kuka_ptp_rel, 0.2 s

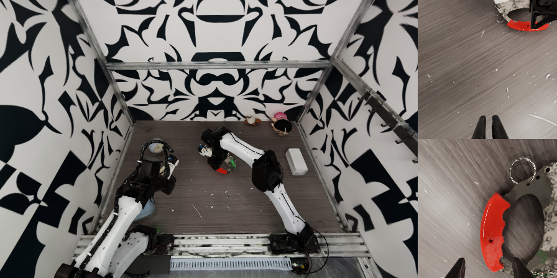R joints 41 143 131 -79 1 -15, 367 8 56, 0 -1 -100, 83 -56 0, 48. L joints -13 50 39 -39 11 13, 237 217 159, 54 -32 -77, -50 -87 1, 5. Camera -116 62 885, 62 -1 -78, -1 -100 1

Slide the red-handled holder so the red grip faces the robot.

R: PTP_REL {A1 0.00, A2 0.50, A3 -0.32, A4 0.90, A5 -0.03, A6 -0.12}
R: GRIP(50.2)
L: PTP_REL {A1 0.00, A2 0.00, A3 0.00, A4 0.00, A5 -0.05, A6 0.00}
L: GRIP(4.8)
